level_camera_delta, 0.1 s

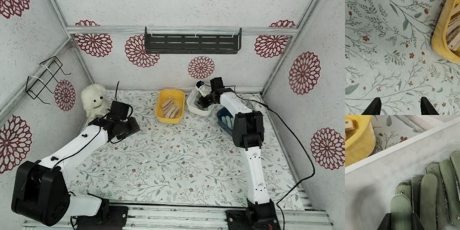R 165 738 708, -40 76 51, 80 1 61, 25. L -196 656 454, 15 83 54, 89 -36 30, 46. Camera 792, -1 77 63, 100 1 0

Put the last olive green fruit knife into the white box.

R502492497500501500521 L500500500500500500501
